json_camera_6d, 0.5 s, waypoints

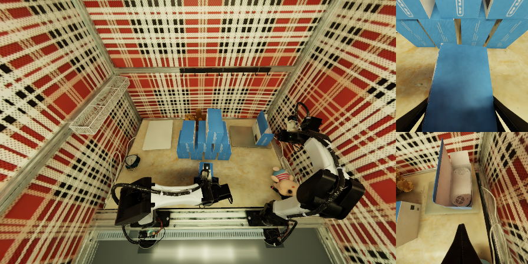R 498 20 739, -2 -6 100, 98 17 3, 0. L 43 268 691, 1 -7 100, 100 1 -1, 83. Camera 799, -1 -63 -77
{"right": {"position": [0.498, 0.020, 0.739], "rotation": [0.174, -0.983, -0.051, 0.985, 0.172, 0.030], "gripper": 0.000}, "left": {"position": [0.043, 0.268, 0.691], "rotation": [0.011, -0.997, -0.075, 1.000, 0.012, -0.009], "gripper": 0.083}}

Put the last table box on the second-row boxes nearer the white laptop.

{"right": {"position": [0.498, 0.020, 0.739], "rotation": [0.174, -0.983, -0.049, 0.984, 0.173, 0.031], "gripper": 0.000}, "left": {"position": [-0.007, 0.139, 0.535], "rotation": [0.026, -0.995, -0.098, 0.999, 0.028, -0.016], "gripper": 0.078}}
